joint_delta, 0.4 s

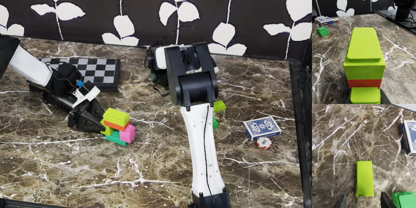R joints 24 127 94 -50 49 81, 452 -249 55, 36 -67 -65, -88 -48 1, 43. L joints -21 125 69 -21 74 77, 303 19 44, -28 -93 -25, -96 29 1, 31. Camera -565 -276 937, 73 12 -67, 16 -99 0

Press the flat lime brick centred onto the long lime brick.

R492504494515501489501 L500500500500500500469
